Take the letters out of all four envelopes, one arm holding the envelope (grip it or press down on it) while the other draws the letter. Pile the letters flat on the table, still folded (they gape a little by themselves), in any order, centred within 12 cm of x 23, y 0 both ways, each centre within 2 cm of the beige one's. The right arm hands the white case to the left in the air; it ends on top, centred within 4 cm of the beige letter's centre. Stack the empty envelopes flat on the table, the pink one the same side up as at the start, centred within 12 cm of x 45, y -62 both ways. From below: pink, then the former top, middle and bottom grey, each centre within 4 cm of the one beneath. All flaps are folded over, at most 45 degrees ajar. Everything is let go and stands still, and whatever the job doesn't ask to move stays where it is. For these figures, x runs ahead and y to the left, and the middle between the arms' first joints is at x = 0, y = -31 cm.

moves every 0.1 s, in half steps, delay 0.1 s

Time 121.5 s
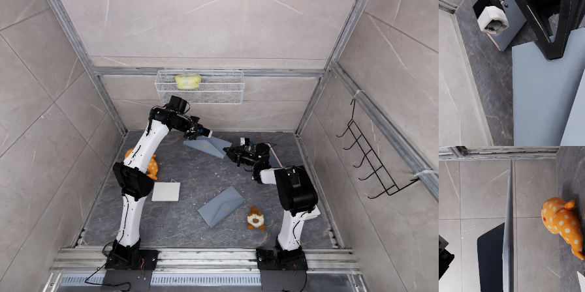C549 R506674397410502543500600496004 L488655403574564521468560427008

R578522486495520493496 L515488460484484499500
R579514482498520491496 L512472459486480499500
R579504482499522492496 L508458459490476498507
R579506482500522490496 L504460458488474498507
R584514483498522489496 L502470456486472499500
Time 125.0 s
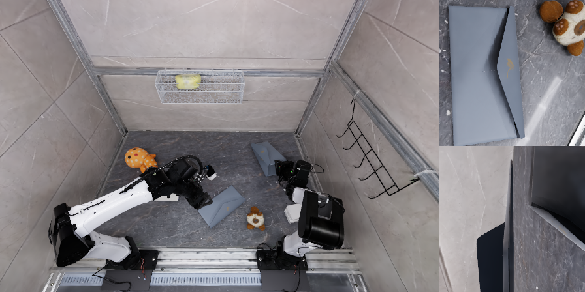C549 R573690392475535590507594466004 L487675335555582515557476422067

L487496506509490498500
L490492510511492498500
L491492515513494498500
L491492515513494498500
L491492515513494498500
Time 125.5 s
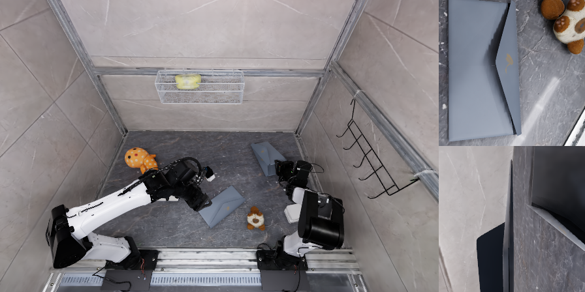C549 R573690392475535590507594466004 L487675334555582516559474424067

L490492512513494498500
L492492511510496500500
L495494507506498499500
L499498506
hold
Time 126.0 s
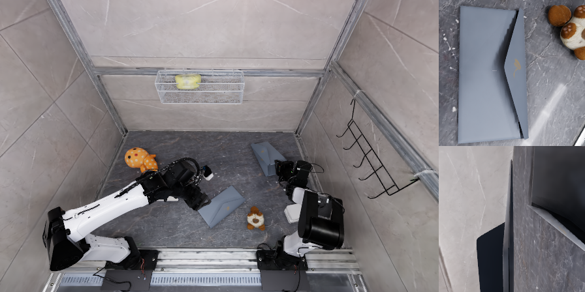C549 R573690392475535590507594466004 L486674335555581521561478424067

hold
hold
hold
R500512500 L506514501498500500500
R500522500 L512528502496500497500
R500540502 L525552507491500494494
